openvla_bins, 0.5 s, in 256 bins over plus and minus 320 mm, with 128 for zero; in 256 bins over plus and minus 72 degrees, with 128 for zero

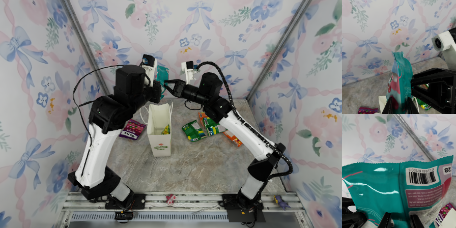R -23 -127 608, -90 -37 22, 27 -9 96, 24. L -58 -118 558, 32 -49 81, 94 28 -20, 20. Camera 887, 1 -62 -78

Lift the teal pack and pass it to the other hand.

146 141 130 127 141 122 121 123 127 129 127 130 122 43
